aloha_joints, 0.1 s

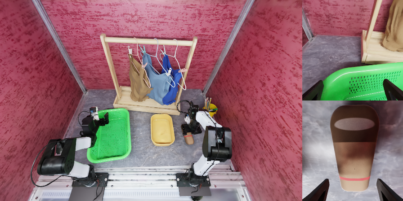R joints -5 97 64 -60 -1 -11, 277 -327 58, -6 0 -100, 11 -99 -1, 79. L joints 3 85 22 47 4 -3, 393 314 123, 96 -2 -27, 0 -100 7, 96. Camera -120 -26 899, 64 -3 -77, 0 -100 3
[0.050, 1.480, 0.376, 0.825, 0.070, -0.054, 1.00, -0.084, 1.693, 1.116, -1.048, -0.019, -0.194, 0.82]

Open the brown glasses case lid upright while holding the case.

[0.050, 1.480, 0.376, 0.825, 0.070, -0.054, 1.00, -0.091, 1.700, 1.048, -0.929, -0.022, -0.208, 0.82]
